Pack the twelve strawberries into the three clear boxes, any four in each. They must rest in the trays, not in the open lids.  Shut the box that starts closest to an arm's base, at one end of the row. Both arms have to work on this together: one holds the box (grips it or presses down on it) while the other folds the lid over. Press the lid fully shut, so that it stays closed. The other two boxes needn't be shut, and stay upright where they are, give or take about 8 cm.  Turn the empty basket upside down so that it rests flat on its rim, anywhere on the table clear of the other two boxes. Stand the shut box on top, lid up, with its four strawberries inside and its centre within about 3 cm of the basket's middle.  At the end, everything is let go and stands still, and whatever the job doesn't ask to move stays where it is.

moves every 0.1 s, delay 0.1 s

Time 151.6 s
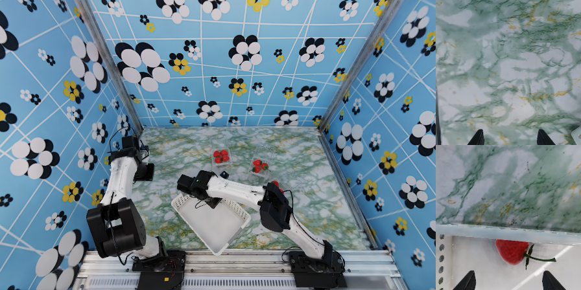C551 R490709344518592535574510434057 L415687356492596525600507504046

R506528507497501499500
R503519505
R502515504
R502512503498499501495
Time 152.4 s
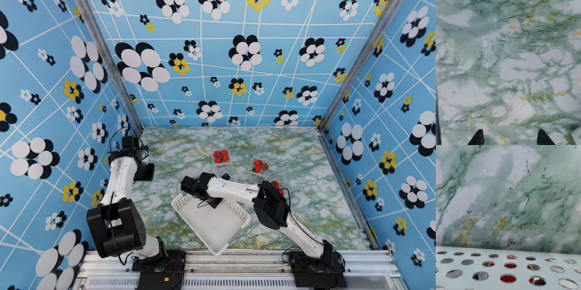C551 R492718347521592533572509432050 L415687356492596525600507504046

R502506500497499500494
R503505500498499500494
R503505499498499499494
R501503498499500499494
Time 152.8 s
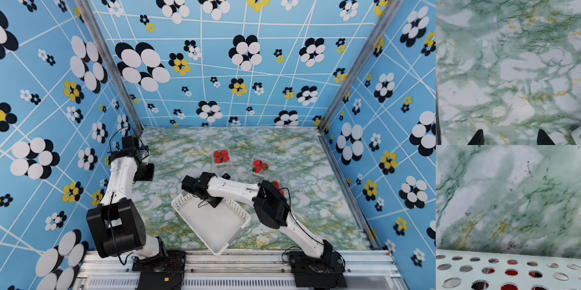C551 R493719347521592532573508432042 L415687356492596525600507504046

R499499499500500500494
R499499499500500500494
R499498499500500500494
R499498499500500500494
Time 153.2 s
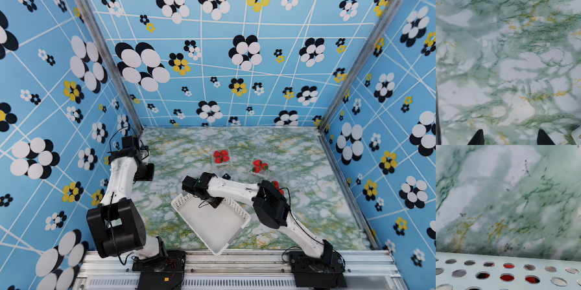C551 R493720347521593532573507432037 L415687356492596525600507504046

R499498500500500500495
R499499500500500500507
R495478493500499501500
R492457485500498501500
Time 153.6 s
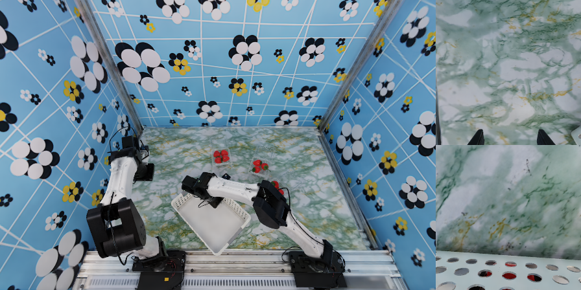C551 R493719347521593532573507432037 L415687356492596525600507504046

R489441481501493504500
R488434475502488505500
R496436477502483505500
R500433484503479508500
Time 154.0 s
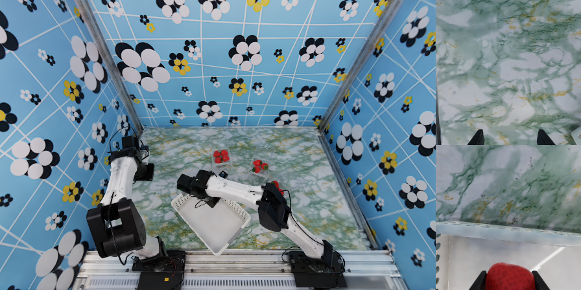C551 R489707343516593533577509437037 L415687356492596525600507504046

R514444500502478507500
R526460512501478505500
R522477515500481504500
R524487523500483503500
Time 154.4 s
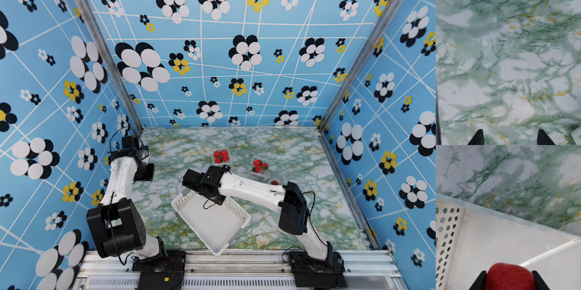C551 R494693341507594534588511454037 L415687356492596525600507504046

R524489524500482503500
R527488524500481503500
R518484519502485505500
R517484520502485505500
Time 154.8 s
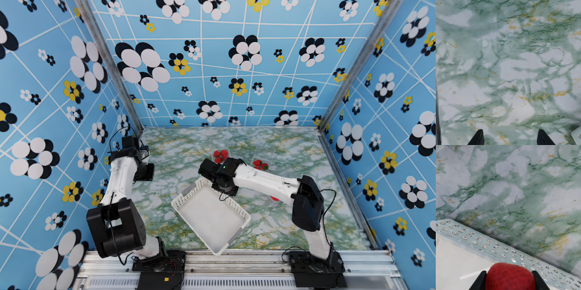C551 R504694347506595531593506465037 L415687356492596525600507504046

R520487521502484504500
R527490523501482503500
R520489519502486504500
R520489520502485504500
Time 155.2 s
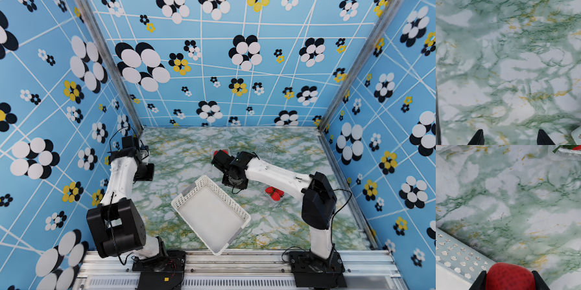C551 R515694354503596528597503477037 L415687356492596525600507504046

R520491521502484504500
R526495522502482503500
R520493519503486503500
R520492520503485503500
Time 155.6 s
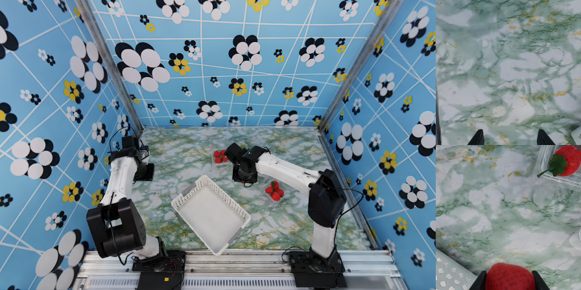C551 R525696359502597525599501489037 L415687356492596525600507504046

R521492522503483504500
R526495523502481503500
R521493520503485503500
R520493520504484503500
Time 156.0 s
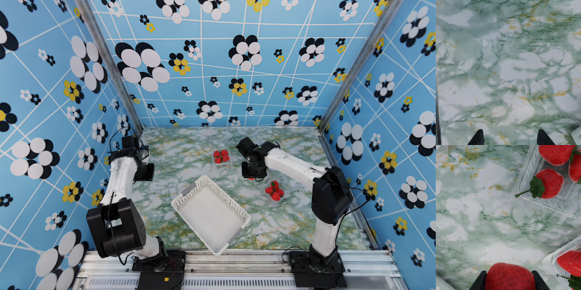C551 R535698365500598521600500501037 L415687356492596525600507504046

R521494520504483503500
R524496522503482503500
R521494520503486503500
R516495518503486502500
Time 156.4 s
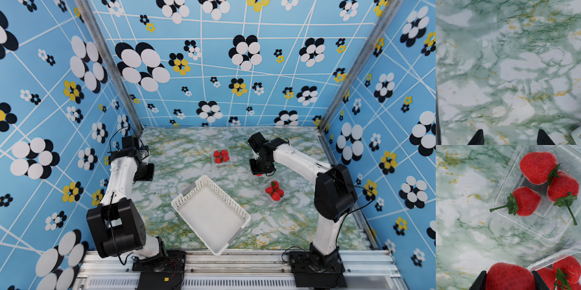C551 R544700371498598519599499514037 L415687356492596525600507504046

R511496516503487502500
R509497515503488502500
R508498515503490502500
R507497515503491502500
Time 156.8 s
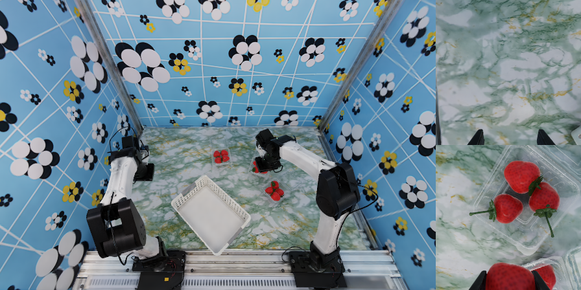C551 R550700374497598518597499524037 L415687356492596525600507504046

R504496514504493503500
R502496513504493503500
R502496512503494503500
R502497513503495503500
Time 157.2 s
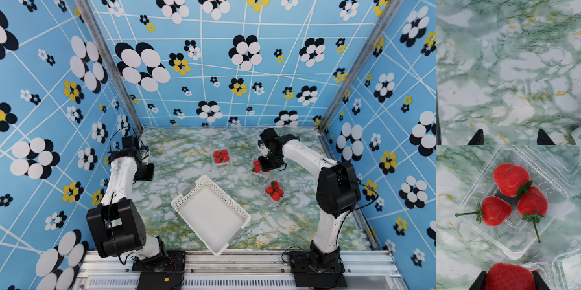C551 R554701376497599517596498530037 L415687356492596525600507504046

R502497513503495503500
R500496510503496503500
R498495509504497503500
R496494508504498503500
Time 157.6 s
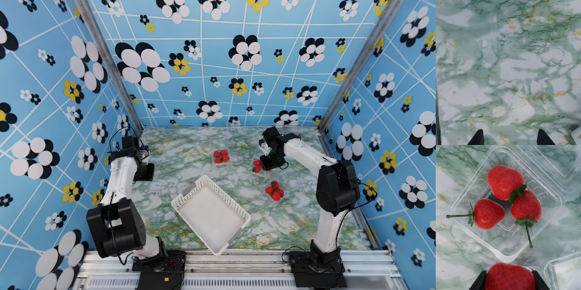C551 R556702377496599516594498533037 L415687356492596525600507504046

R495494507504499503500
R495494507504499503500
R495494507504499503500
R496494507504500503500
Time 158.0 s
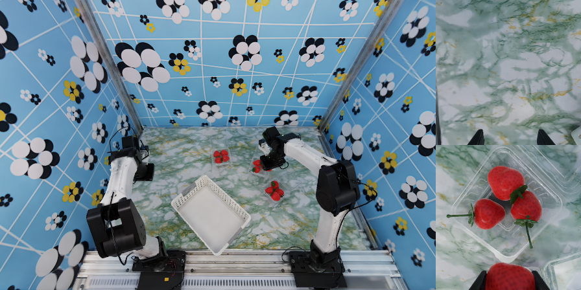C551 R555702378496599516594499534037 L415687356492596525600507504046

R497495506503500502500
R498495504
R499496503
R500497501
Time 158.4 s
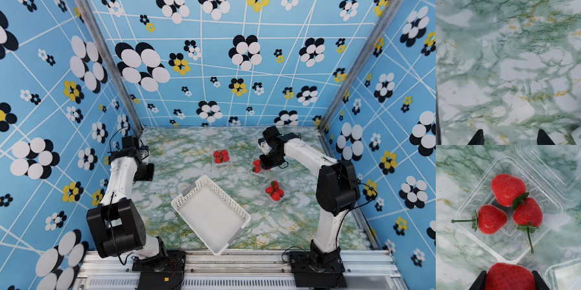C551 R554701379494598518594500534037 L415687356492596525600507504046

R500497500
R501498500
R501498500
R500498500
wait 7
R500510501495496498500
R499520503490491495500
R499531504486487494500
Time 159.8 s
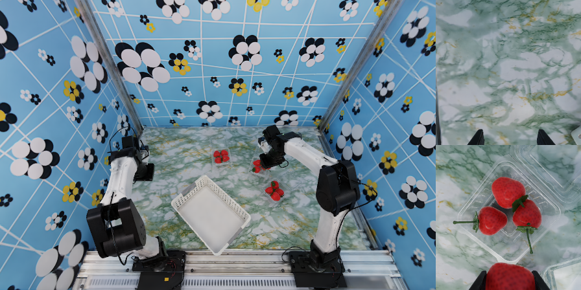C551 R554700380494598519594499535037 L415687356492596525600507504046

R501544500482486492500
R503544492482488492500
R503537492485490494500
R503528492490493496500
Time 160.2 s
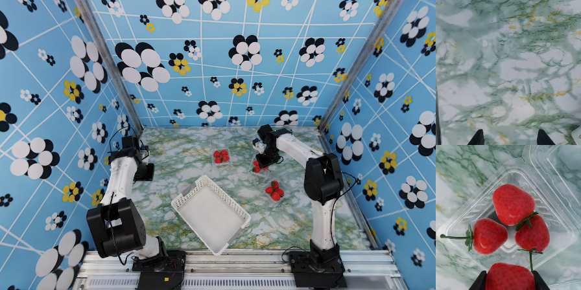C551 R553707383497600508590499544037 L415687356492596525600507504046

R503524493493495497500
R503520493495497498514
R503519493495498498511
R503519493495498498506
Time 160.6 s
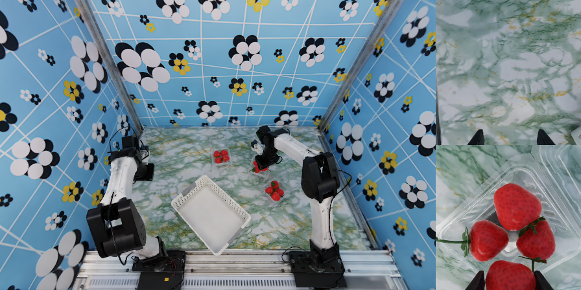C551 R553710383499600505587499549041 L415687356492596525600507504046

R504519492494498498500
R504519492494498498500
R503519492494499498500
R503511492495499498500 L515500498500499498500
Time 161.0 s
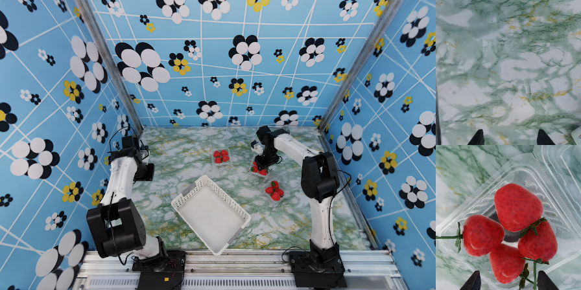C551 R553711383499600504587499549048 L415687356492596525600507504046

R502500494497500499500 L530500496499497496500
R501488497 L542500493499496494500
R501488498 L532499492499495495500
R501482500 L530499490499493495495
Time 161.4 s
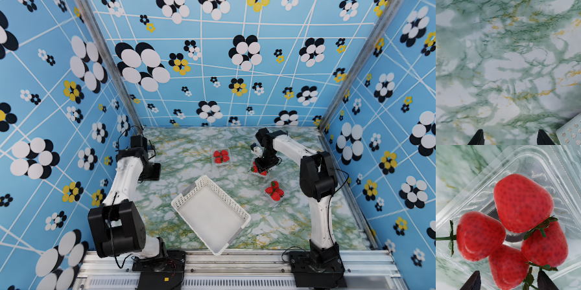C551 R554714381500600500587500550048 L424687357495597525600504504046

R500478501 L534499490499492494495
R500473502 L543500489499492493500
R500477502 L531499490499494495500
R503477501 L529499490499492495495
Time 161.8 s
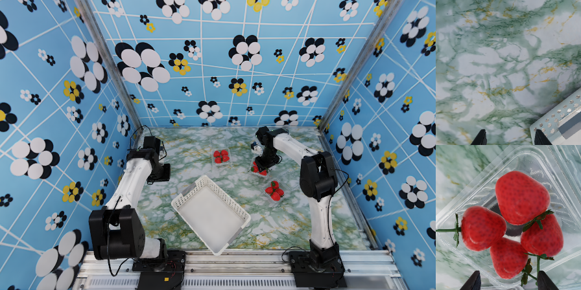C551 R554711381501600499587500550048 L435687355499597524600500507042

R506478499501499500500 L533500490499492494495
R508476500 L542500489499492493500
R506477501 L531500491499493495500
R508478501503499501495 L529499491499492495500
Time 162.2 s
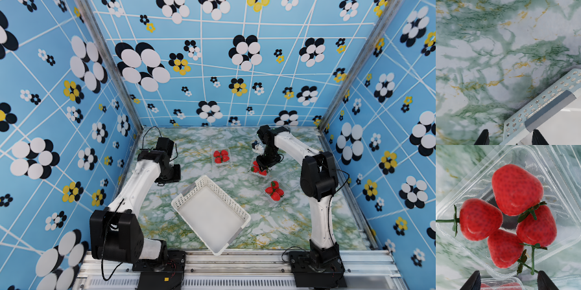C551 R555709381501600497587500550048 L447687353503597524599495511038

R512479500503499501495 L532499491499491494500
R515478500503499501500 L541499490498492493500
R512479499503499501500 L529499492499493495500
R512481497503498501500 L528498494499492495495
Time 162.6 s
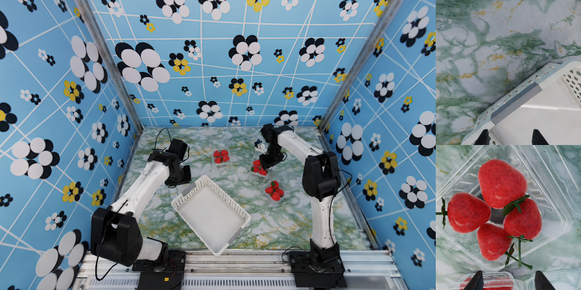C551 R558708381501600498586500550044 L456687351506597524598490514038

R513483496502498501500 L533498495499491494495
R516483496502498501500 L542498495499492493495
R512483499503498501500 L531498499500493495500
R511483498503498501495 L531496501501492495494
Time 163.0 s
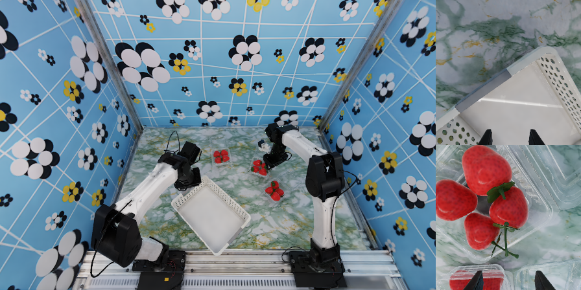C551 R563707381501600497586500551044 L467687348510597522597486519033

R511483497503498501495 L535495501501491494500
R514482497503498501500 L544495500501492493500
R512483499503499501500 L532496502501493495500
R512483499503498501495 L531497502501492495500
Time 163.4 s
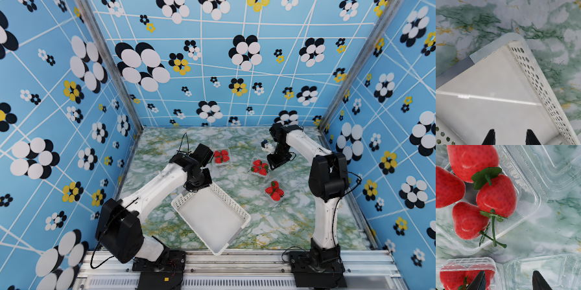C551 R567706380501600497585501552039 L480687346514597522595481523027

R512483498503498501495 L534497502501492494500
R515483497503498501500 L543497501501492494500
R511483498503498501500 L533497502501493495500
R511484498503498501500 L532498503501492495500
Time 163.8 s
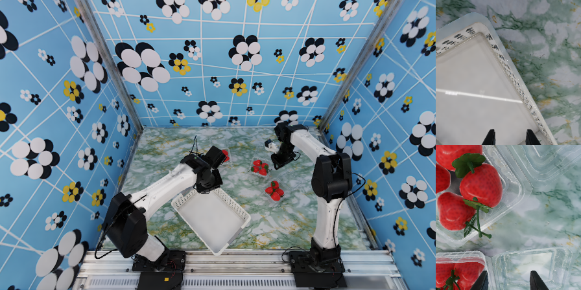C551 R572705380501600497585501553035 L491687345518596521593477528027

R511486498503497500500 L534499502501492495500
R515486497503498500500 L543500501501492494500
R512486498503498501500 L533499501502494495500
R512487499504498501500 L532499502502493495500
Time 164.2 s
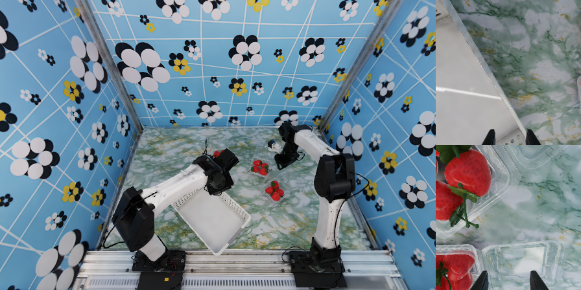C551 R576705380501600496584501554035 L502688343521595521591473532027

R512489500504498501500 L534499503502492495500
R514490499504498500500 L543500502502492494500
R510489501504498501500 L534501501501494495500
R510489501504498501500 L533500502501493495500
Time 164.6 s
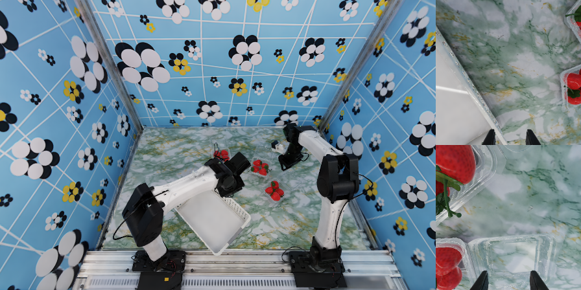C551 R580706379501600496584501555035 L513689342525594522588468536027

R511490501504498500500 L536499503501492494500
R514491500504498500500 L544500502502492494500
R511490500504498500500 L534501500502494495500
R512489501505498500500 L533502501501494495500
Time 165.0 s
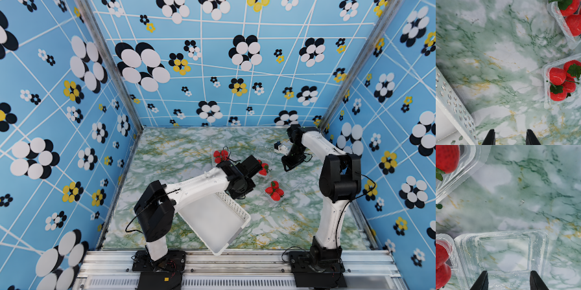C551 R584707379501600496583502556035 L524690341529593523584464540027

R512489501505498500500 L535502502501492495500
R515490501504498500500 L543502503501492494500
R517492501504498500500 L544511502501493493500
R518493501504498500500 L539518506501492493500
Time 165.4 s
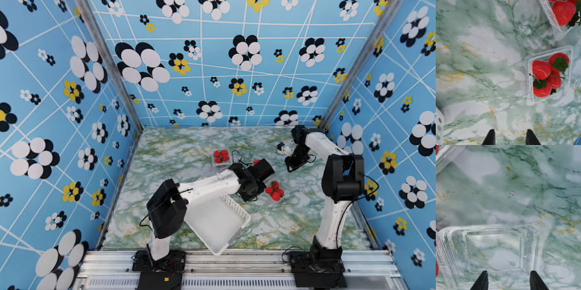C551 R588708378501600496583502556035 L535691340532592524581460544027

R516493500504497500500 L533520509501492493500
R513491501504497500500 L527520512502493494500
R510490502504498500500 L522516512502494494500
R507489502504498500500 L518513512503495494500
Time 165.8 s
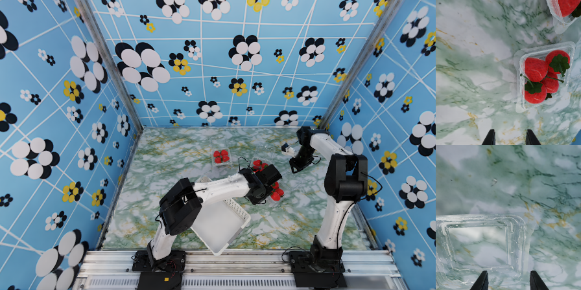C551 R594710378500600496582502557035 L544699341535590525576457549027

R506490501504498500500 L515512510502496495500
R505490500503498500500 L511513509502497497500
R504490500503499500500 L507514507501497498500
R504488501504499500500 L505515506
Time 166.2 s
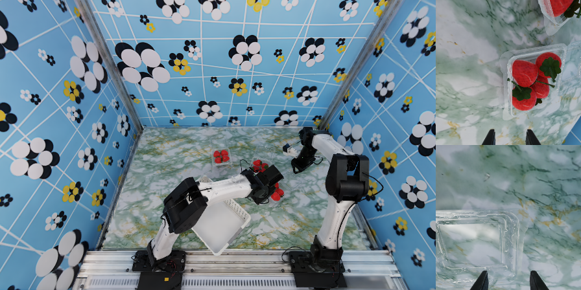C551 R596710378500600497581502558035 L548701343539588527572453551027

R504489501504500500500 L504515505
R504489501503500500500 L503517505500498500500
R503488501503500500500 L503517504
R502488501503499500500 L501515503
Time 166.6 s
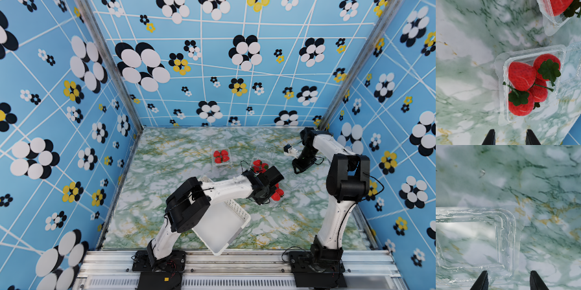C551 R597711378500600497581502559035 L550703344540587528571451551027

R501488501503499500500 L500512502
R501488501503500500500 L499510502
R501488501503500500500 L498510501
R500488502503500500500 L498510501
